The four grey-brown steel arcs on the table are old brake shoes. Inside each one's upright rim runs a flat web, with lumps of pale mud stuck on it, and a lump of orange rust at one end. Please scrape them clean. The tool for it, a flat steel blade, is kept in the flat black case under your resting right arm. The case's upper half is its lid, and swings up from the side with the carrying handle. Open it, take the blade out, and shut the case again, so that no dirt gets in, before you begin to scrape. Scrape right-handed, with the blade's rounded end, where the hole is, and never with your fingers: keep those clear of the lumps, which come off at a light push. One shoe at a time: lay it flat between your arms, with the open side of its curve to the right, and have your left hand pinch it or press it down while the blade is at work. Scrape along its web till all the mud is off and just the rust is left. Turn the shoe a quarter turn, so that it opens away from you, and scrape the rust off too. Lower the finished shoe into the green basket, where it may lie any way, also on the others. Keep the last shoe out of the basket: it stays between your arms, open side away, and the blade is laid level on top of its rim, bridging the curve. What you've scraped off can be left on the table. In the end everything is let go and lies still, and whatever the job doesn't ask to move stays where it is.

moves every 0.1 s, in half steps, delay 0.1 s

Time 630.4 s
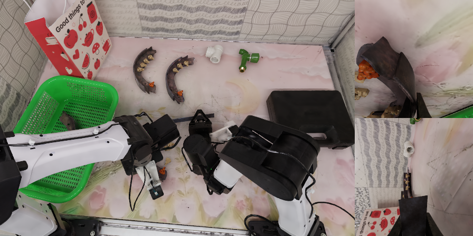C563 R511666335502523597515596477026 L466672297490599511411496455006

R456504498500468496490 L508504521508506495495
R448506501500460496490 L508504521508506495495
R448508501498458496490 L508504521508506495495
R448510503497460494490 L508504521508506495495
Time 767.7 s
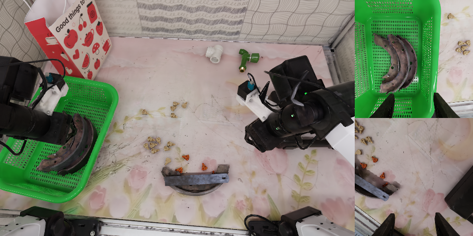C563 R542635305481596522580502560053 L422631306506595530598500480053

R540478518504524498500
R510492499500506496500
R504492498
R504492500
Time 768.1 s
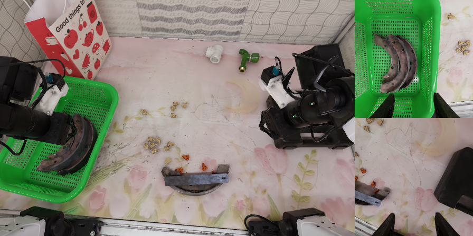C563 R551631311485595528590502543053 L422631306506595530598500480053

R504492500
R504492502
R502494502
R502496502
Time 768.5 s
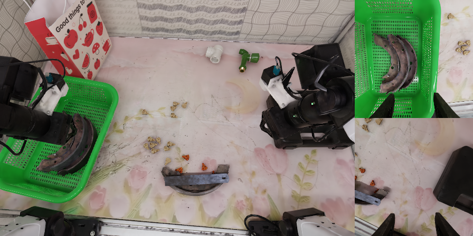C563 R551630311487595528591500542053 L422631306506595530598500480053

hold
hold
hold
hold
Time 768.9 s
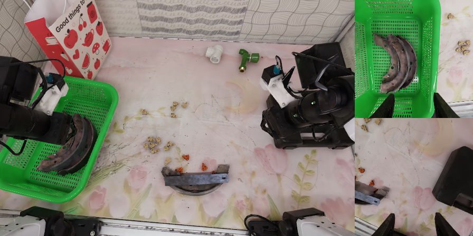C563 R552630311487595528591500542053 L422631306506595530598500480053

hold
hold
hold
hold
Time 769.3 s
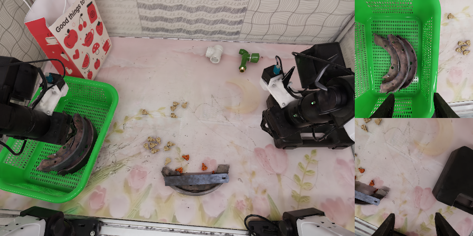C563 R552630311487595528591500542053 L422631306506595530598500480053

hold
hold
hold
hold
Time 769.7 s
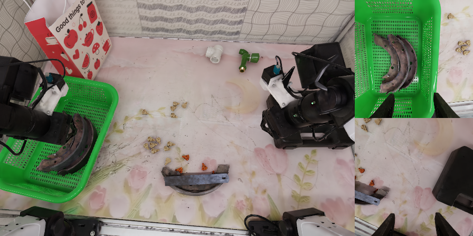C563 R552630311487595528591500542053 L422631306506595530598500480053

hold
hold
hold
hold
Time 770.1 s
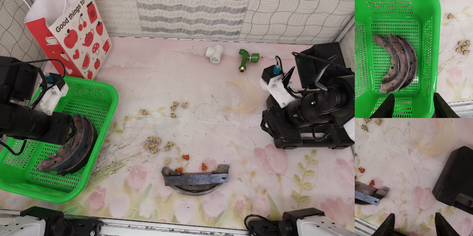C563 R552630311487595528591500542053 L422631306506595530598500480053

done
